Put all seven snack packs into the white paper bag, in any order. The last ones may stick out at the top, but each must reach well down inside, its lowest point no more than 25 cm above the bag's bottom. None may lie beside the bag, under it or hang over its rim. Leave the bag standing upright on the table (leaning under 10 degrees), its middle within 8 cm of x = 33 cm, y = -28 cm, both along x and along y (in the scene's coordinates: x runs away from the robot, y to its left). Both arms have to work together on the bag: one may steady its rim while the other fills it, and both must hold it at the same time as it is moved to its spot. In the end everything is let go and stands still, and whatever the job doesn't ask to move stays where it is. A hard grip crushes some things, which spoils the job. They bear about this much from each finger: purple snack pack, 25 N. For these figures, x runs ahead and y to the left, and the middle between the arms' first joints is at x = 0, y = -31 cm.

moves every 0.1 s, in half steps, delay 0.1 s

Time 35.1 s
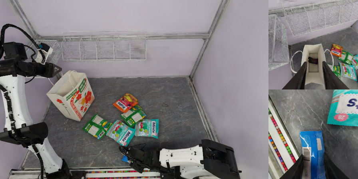C550 R497717296460589521545499589047 L398619385526563574594500467039

R504500501501500498507
hold
hold
hold
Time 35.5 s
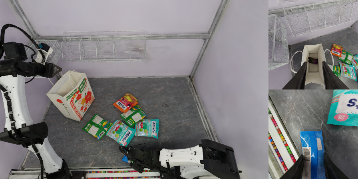C550 R497717296460589521545499589047 L398619385526563574594500467039

hold
hold
hold
hold
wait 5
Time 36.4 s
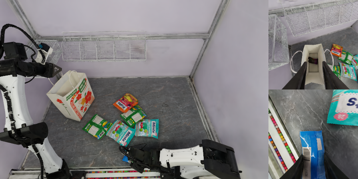C550 R498717296460589521545499589047 L398619385526563574594500467039

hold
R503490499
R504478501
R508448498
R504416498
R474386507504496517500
